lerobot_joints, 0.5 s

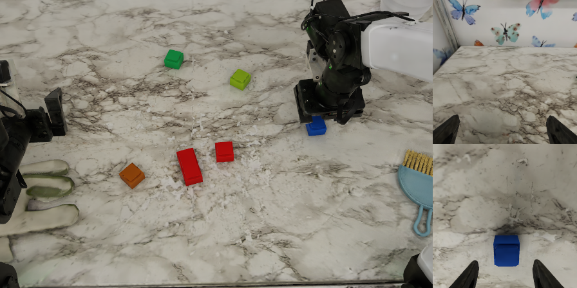R joints 19 104 69 -46 3 12, 336 -199 47, 16 1 -99, 11 -99 1, 62. L joints 2 82 12 54 0 0, 348 315 103, 96 2 -28, 2 -100 0, 91. Camera -115 1 697, 52 -1 -86, -2 -100 0
{"right_j1.pos": 18.6, "right_j2.pos": 103.7, "right_j3.pos": 68.9, "right_j4.pos": -46.5, "right_j5.pos": 2.9, "right_j6.pos": 11.7, "right_grip.pos": 68, "left_j1.pos": 1.8, "left_j2.pos": 82.4, "left_j3.pos": 11.8, "left_j4.pos": 54.1, "left_j5.pos": 0.4, "left_j6.pos": -0.4, "left_grip.pos": 100}

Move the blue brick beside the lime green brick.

{"right_j1.pos": 18.3, "right_j2.pos": 106.7, "right_j3.pos": 67.2, "right_j4.pos": -42.3, "right_j5.pos": 3.0, "right_j6.pos": 11.5, "right_grip.pos": 69, "left_j1.pos": 1.8, "left_j2.pos": 82.4, "left_j3.pos": 11.8, "left_j4.pos": 54.1, "left_j5.pos": 0.4, "left_j6.pos": -0.4, "left_grip.pos": 100}
